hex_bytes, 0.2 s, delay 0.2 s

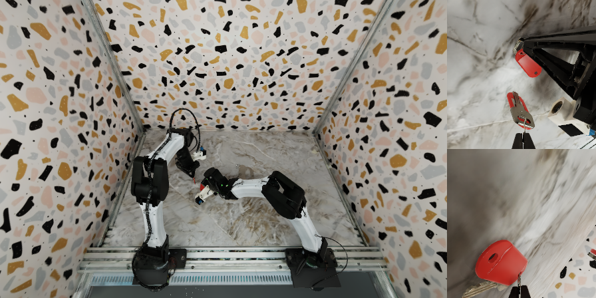R -72 854 495, -48 66 57, -65 -71 28, 3. L -131 771 480, 20 96 -17, 76 -27 -59, 2. Camera 874, 2 76 64, 100 -3 0

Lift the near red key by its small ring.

7C78667397F3823802FFF800800800800800800FFF
